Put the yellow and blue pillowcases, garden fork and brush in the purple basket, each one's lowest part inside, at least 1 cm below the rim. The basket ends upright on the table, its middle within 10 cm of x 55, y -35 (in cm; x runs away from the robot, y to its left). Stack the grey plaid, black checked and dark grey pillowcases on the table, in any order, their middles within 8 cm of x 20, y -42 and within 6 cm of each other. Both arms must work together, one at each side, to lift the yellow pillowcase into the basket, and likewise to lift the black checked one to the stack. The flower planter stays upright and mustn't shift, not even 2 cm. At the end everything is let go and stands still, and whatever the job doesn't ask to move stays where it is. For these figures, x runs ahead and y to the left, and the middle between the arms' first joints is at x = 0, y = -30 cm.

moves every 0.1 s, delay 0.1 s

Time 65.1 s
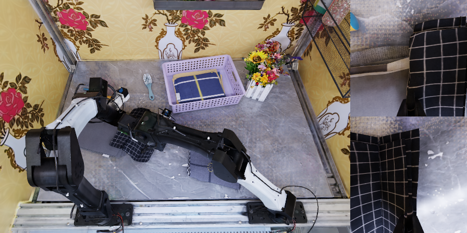C560 R479697339508594534588509454009 L441694360523594527589492455009

R502497501 L500492498
R502497502 L500497498
R501497502
R500498503
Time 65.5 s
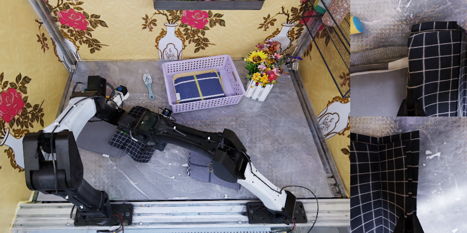C560 R479697338509594533588508454009 L442691360523593528589492455009

R500498503
R500498503
R501499502
hold
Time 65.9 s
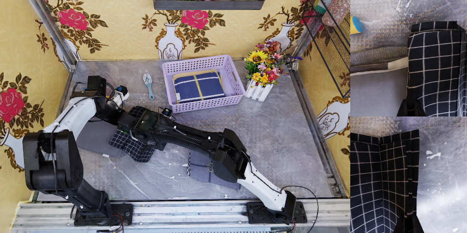C560 R479696339508594533588509454009 L442691360523593528589492454009

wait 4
R502491501502500502492 L503496498499501498492
R503483501503500504492 L506491496498500497492
R511467499504499506492 L517482491497500494492
R516449499506498510492 L526475487496498493492
R525447497506497510492 L536475481496497494492
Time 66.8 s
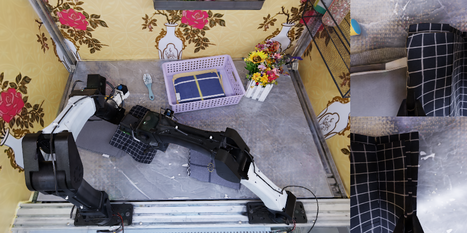C560 R482695338509594533589508454009 L444688359526593527588488454009

R531455495505496509492 L539480479496495496492
R532470493503496506492 L536485479496493497492
R533481492502495504492 L534490479496491499492
R533484492502494503492 L532494479496490500492
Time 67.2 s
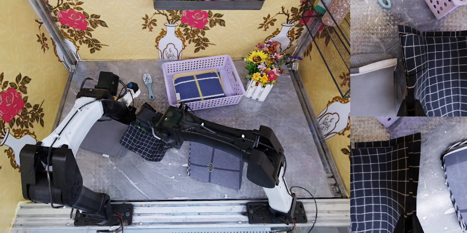C560 R494683335503593536589514457009 L458680354532591527587483453009

R535483491502494503492 L532496478496489501492
R521483494503495504492 L519501483496490502492
R521485494503495504492 L518503484496490502492
R525488493503495504492 L522505483496490502492
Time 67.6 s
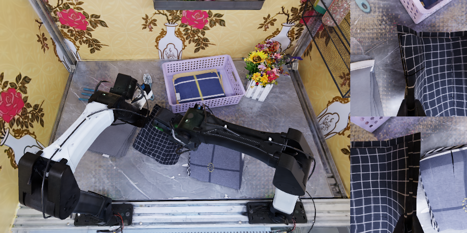C560 R506680332501593536591514460009 L470676349532590528588482457009

R536490490502494503492 L530503480496490502492
R524488494503495504492 L522503484497492502492
R523488496504495504492 L521503486497490501492
R525492496504495503492 L524503485498490501492
